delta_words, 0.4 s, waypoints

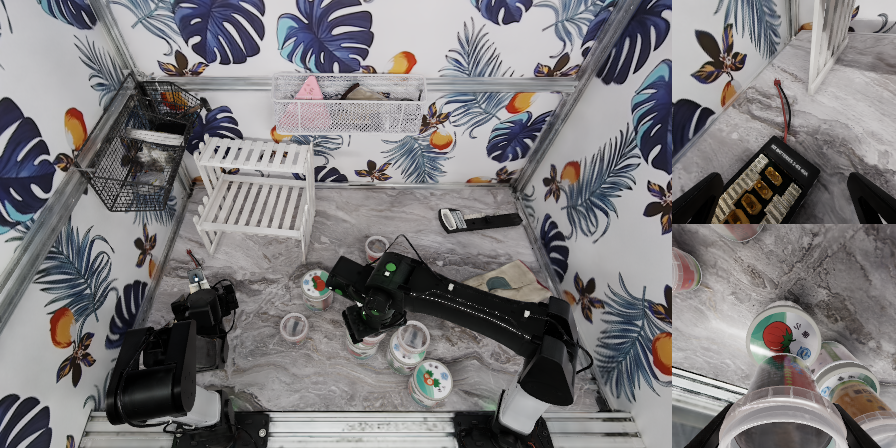R 77 731 295, -3 100 9, 93 -1 36, 70. L -344 834 430, -42 43 80, 90 10 42, 94. Camera 892, 0 78 62, 100 0 0

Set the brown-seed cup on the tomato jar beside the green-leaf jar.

R left 4 down 6 away 12 tipnear 1 close 4 L down 1 tipaway 0
